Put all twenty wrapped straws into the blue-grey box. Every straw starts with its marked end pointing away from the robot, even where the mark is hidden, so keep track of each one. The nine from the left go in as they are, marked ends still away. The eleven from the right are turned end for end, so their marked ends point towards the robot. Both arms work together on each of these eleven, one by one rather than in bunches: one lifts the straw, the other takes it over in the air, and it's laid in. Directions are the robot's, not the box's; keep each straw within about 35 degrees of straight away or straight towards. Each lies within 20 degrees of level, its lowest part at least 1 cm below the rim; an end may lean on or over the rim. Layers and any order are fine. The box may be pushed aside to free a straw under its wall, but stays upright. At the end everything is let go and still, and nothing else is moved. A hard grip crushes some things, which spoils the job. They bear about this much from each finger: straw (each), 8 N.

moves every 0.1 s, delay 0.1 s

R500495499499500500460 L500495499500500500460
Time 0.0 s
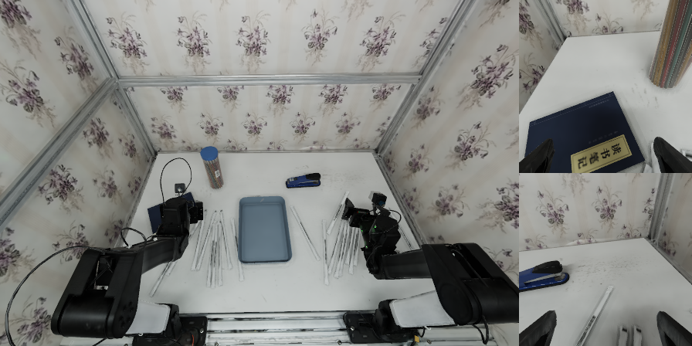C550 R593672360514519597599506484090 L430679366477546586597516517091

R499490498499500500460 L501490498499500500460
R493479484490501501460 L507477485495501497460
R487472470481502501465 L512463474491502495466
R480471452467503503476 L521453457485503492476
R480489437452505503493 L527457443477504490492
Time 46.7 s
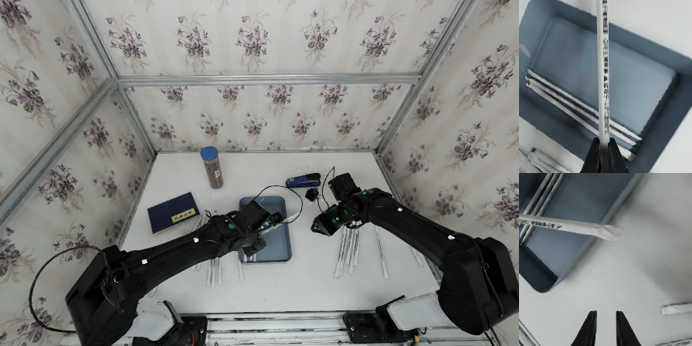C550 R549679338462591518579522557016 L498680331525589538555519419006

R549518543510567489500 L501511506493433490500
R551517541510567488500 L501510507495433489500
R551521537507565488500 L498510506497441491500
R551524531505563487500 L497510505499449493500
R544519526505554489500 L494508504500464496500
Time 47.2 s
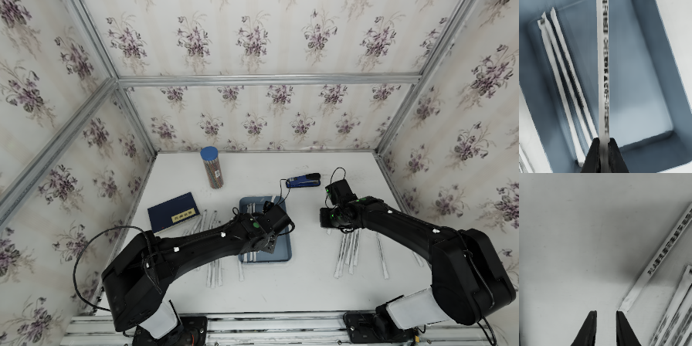C550 R562688348494593536599509495016 L502683330508591541595505470006

R537509526507545490500 L494506504500476499500
R528501520508532493500 L493505504501486501500
R522498514506522494500 L495504505501492502500
R519496508505514495500 L495505504501495503500
R516495507504509495500 L495505504501496504500
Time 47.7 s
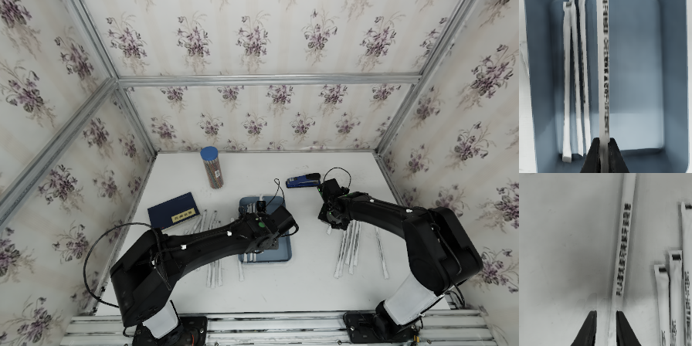C550 R571696353518593532587500451016 L502683330502591541600499498006

R515495506504507495500 L496504504500497503500
R514495506503505495500 L497502503
R513495506503505495500 L499500502
R511496505503504496500
R507498503502502497500
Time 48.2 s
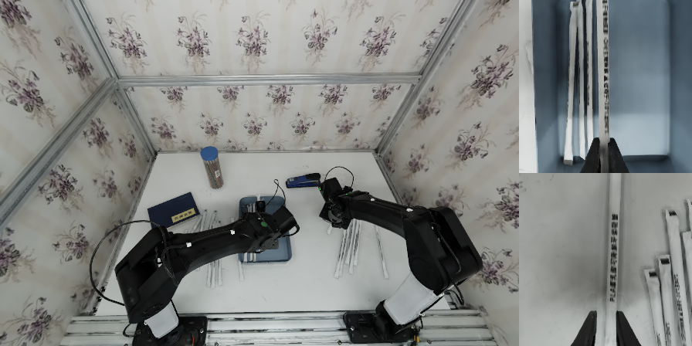C550 R573695355522592532583499445016 L501684331498591542600501502006

R504500501
hold
hold
hold
hold
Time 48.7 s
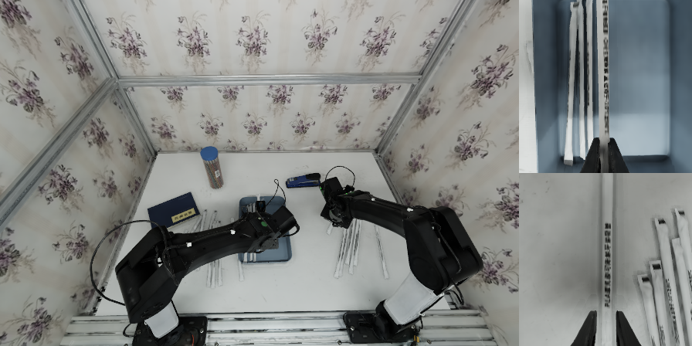C550 R575694355525591533583498444016 L501684331498591542600502502006

hold
hold
R500501498
R500501498
R500505497499500500508 L497515499
R501508497499500500508 L494530499
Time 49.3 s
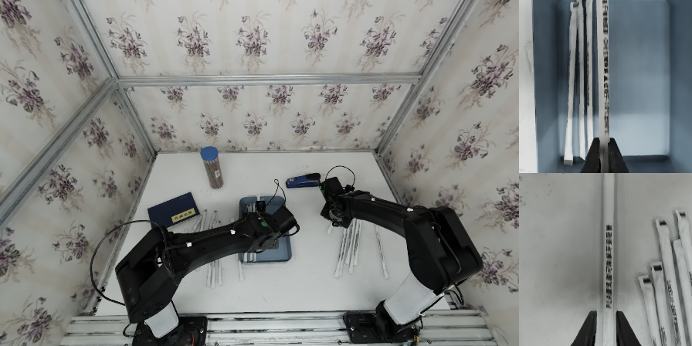C550 R575694356525591534583499444018 L501684331498591542600502502006

R501512497 L491539498
R500515499 L490541498
R499513500 L495527501
R499510501 L500515504502501498500
R499506501 L502507504502501498500
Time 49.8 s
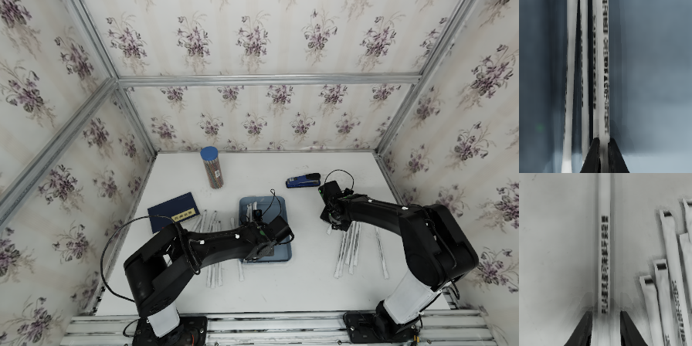C550 R575699355525591533582498443023 L498696330496591541600504502006

R499505501 L499505502
R499504500 L496505500
R499503500 L495506499
R499502499 L494506498
R500502499 L494506498
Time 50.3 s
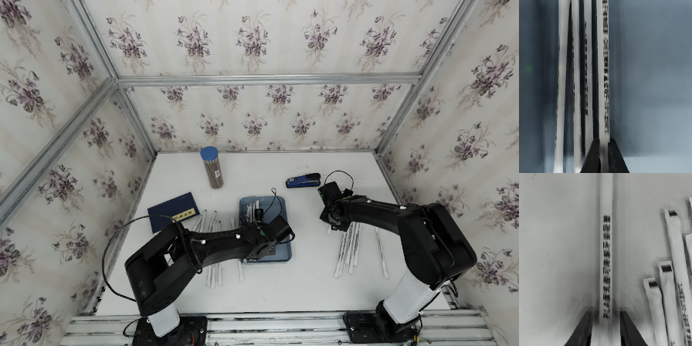C550 R575700355525591534582498443023 L500696331498591542600501501006

R500502499 L495505498
L498502500
hold
hold
hold
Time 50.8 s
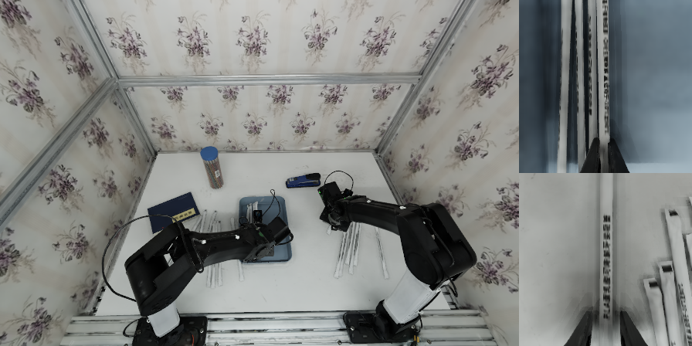C550 R575700355525591534582498443023 L499698331497591542600502501006

hold
L499500500500500500511
R500501500 L499500499500500500511
R500501500500500500484 L499500500500500500507
R500501500500500500484
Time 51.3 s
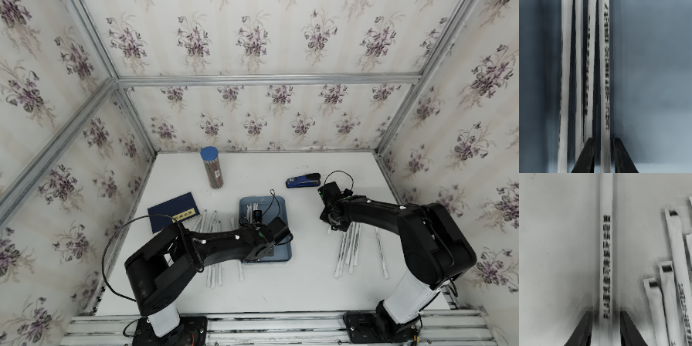C550 R575700355525591534582499443019 L498698331497591542600503501017

R500500499499500500493
R500501498
R500501498
hold
R500489499 L500486500500502500500
R500477499 L500473500500505500500
R495456498500494501500 L498451500501517503500
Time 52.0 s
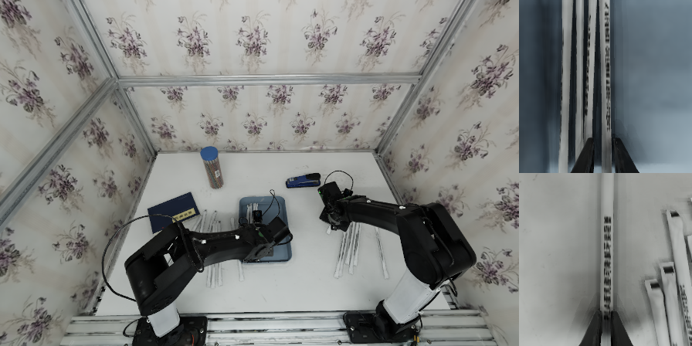C550 R575700355525591533582498443007 L498698331497591541600504500017

R490436500503490503500 L498429500501528504500
R478430498506477506500 L496428500502541506500
R468434494507467507500 L493439496502551509500
R458458484504455508500 L489467492503558513513
R449477480503446509500 L490485490504562514513
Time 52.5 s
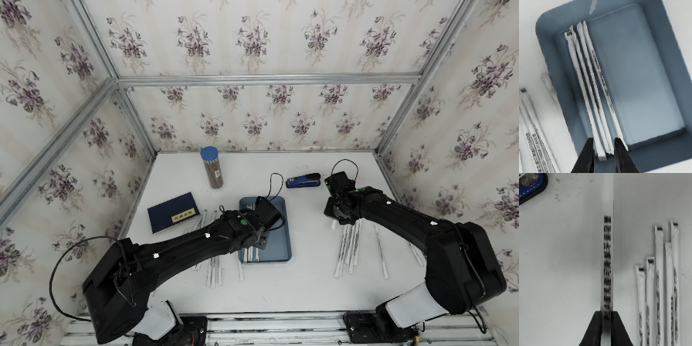C550 R571682353515591538592502460007 L495676333508589544593509464020

R445489477502440510500 L492496490506564512507
R441491478502437512500 L496497492508566509500
R437486481503435514500 L501493496511566505500
R435483481503434516500 L505489497513567502500
R435483478502434515500 L508489496513560499500
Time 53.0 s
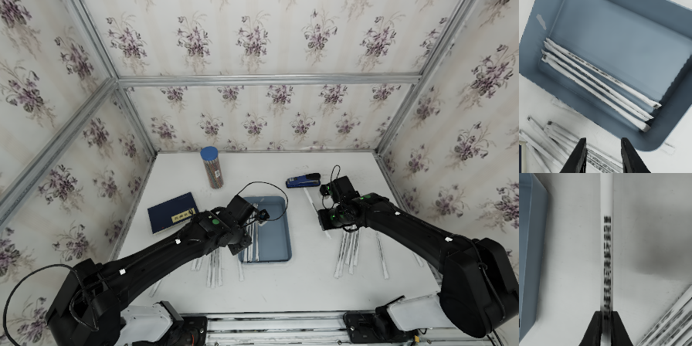C550 R555682343480593530596513526007 L486676331523590536544523413030

R436483477500434515500 L510489495512552497500
R437483475498434514500 L512490495509538495500
R440483472496435514500 L513489495507526495500
R447484470495441512500 L514489496505516494500
R455485469494447510500 L512490497503510494500
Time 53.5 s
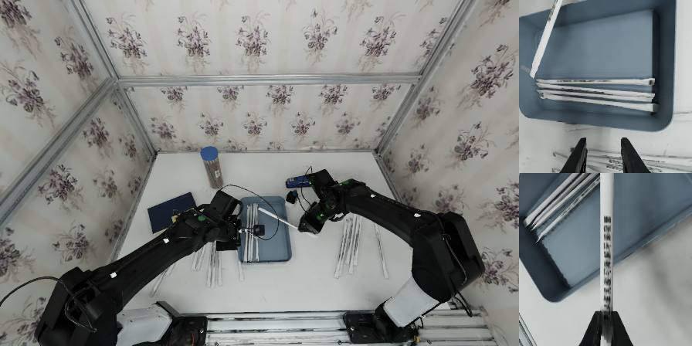C550 R534681338457590497549526583007 L485676331537589528499530405030

R468485472495460508500 L511490498502506494500
R478486477496470507500 L510491498502504494500
R487486481497482506500 L512497500501502495500
R490486487498489506500 L513504502501501497500
R491487491499493506500 L515513504
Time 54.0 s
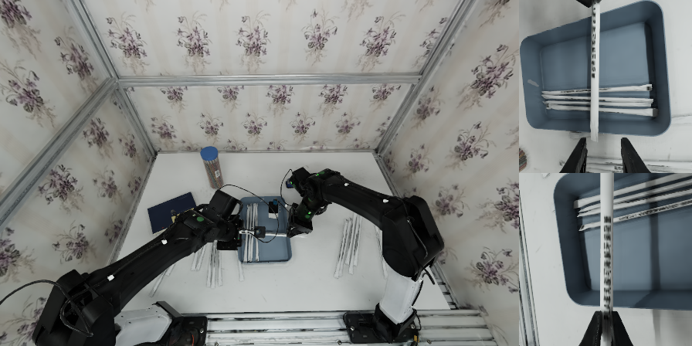C550 R525681332459588475512532594007 L487674331542586527494533406030

R490487494499495506500 L517519505
R490488495499496506500 L513518505
R490488496499497505500 L508514505
R491490496500498504500 L504508505
R494493497500499503500 L502506503
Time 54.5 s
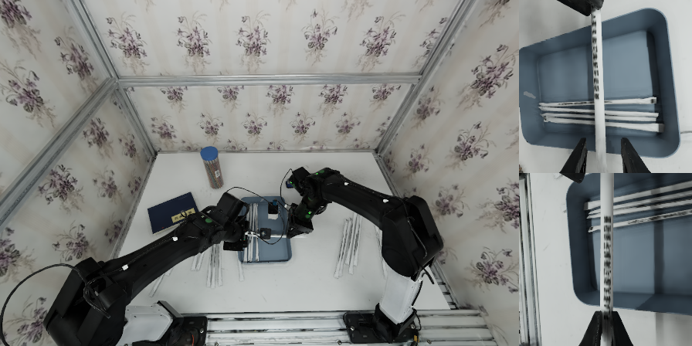C550 R524679331458586472506534594007 L492678332545585527493534406030

R497496498 L501507501498498501500
R499497500 L500508501498498502500
R500498500 L500508500498498502500
R501498501 L500508500498498502500
R501498501 L500506500498498501500
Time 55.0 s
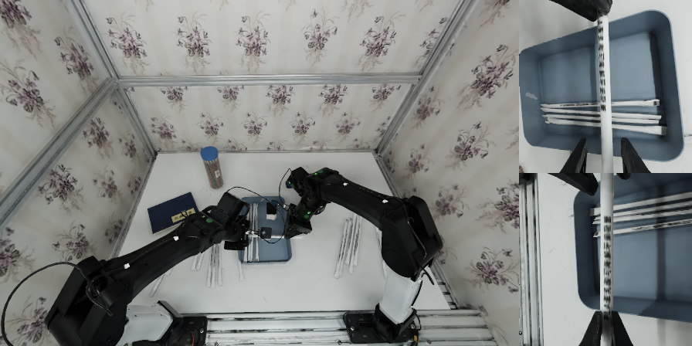C550 R522678330456585471505535594007 L493678333545585527493534406030

R501498501 L499503501
hold
hold
hold
hold
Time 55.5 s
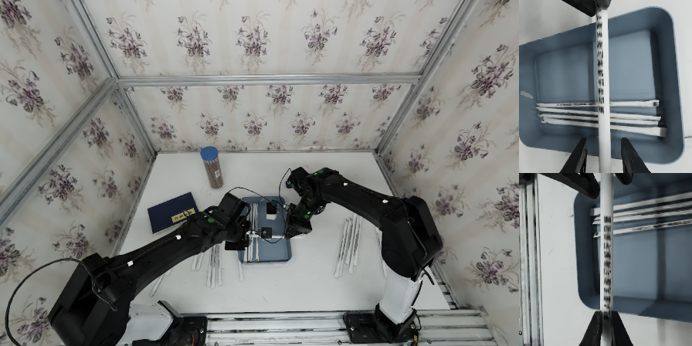C550 R522678330456585471505535594007 L493679333544586527494533406030

hold
hold
hold
hold
L500500500500500500478
L500500500500500500478
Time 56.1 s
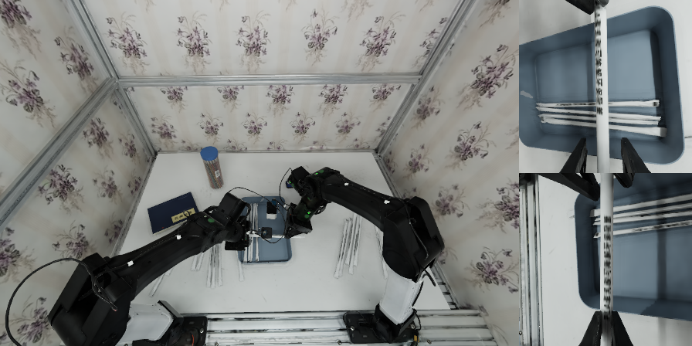C550 R522677330456585471505534594007 L493679333544586527494533406024

L500500500500500500490
hold
hold
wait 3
R500501500500500500510
R500501500500500500510
